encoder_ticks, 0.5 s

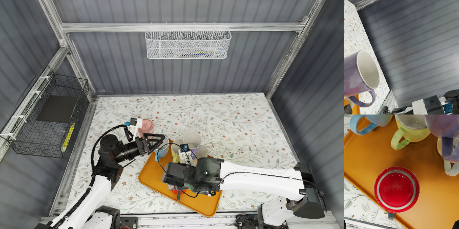R joints 77 92 83 -65 25 64, 143 12 185, 45 14 -88, 18 -98 -6, 97. L joints -14 56 28 29 55 -67, 249 103 271, 36 -93 0, -36 -14 92, 97. Camera -118 60 882, 63 -1 -78, -2 -100 -1
2926,3100,2996,1303,2336,2780,97,1886,2690,2365,2376,2670,1282,97

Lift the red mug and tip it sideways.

2966,3159,2958,1336,2353,2866,97,1880,2701,2391,2408,2676,1272,97
